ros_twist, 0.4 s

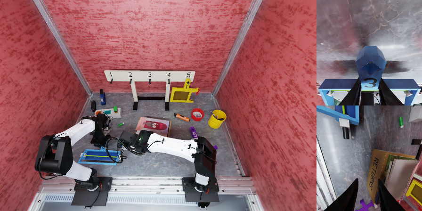R 169 42 148, 36 15 -92, 93 0 36, 39. L 202 286 55, -16 1 -99, -4 -100 -1, 34. Camera -125 -63 881, 63 0 -77, 1 -100 0

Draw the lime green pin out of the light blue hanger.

right_twist: {linear: {x: -0.073, y: 0.135, z: -0.110}, angular: {x: 0.20, y: 0.10, z: 0.05}}
right_gripper: {position: 0.040}
left_twist: {linear: {x: 0.000, y: 0.000, z: 0.000}, angular: {x: 0.00, y: 0.00, z: 0.00}}
left_gripper: {position: 0.000}
